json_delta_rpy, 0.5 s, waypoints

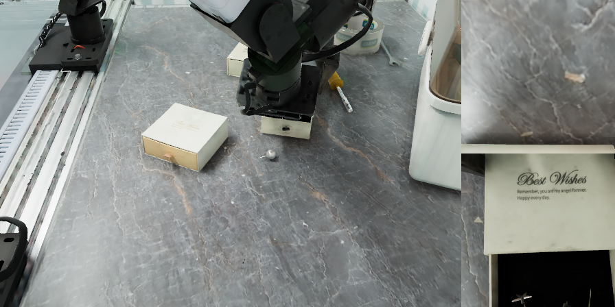R 347 0 43, 18 60 -78, 96 -30 -1, 19. L 389 100 23, -2 1 -100, 96 -28 -2, 79. Camera 247 -517 388, 4 77 -64, 100 -6 -1

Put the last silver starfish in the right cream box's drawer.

{"right": {"position": {"x": -3.3, "y": 0.3, "z": 44.8}, "rotation": {"roll": -0.1, "pitch": 0.1, "yaw": 0.0}, "grip": 0.22}, "left": {"rotation": {"roll": 0.0, "pitch": -0.1, "yaw": 0.0}, "grip": 0.84}}
